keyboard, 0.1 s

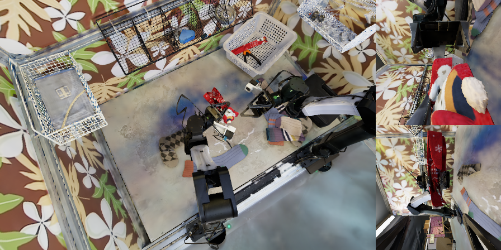R 241 659 258, -93 0 -37, 1 100 -2, 94. L 156 658 277, 79 1 61, 0 100 -1, 25. Camera 856, 0 96 28, 100 0 0

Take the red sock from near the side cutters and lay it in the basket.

R> s1 L> x11
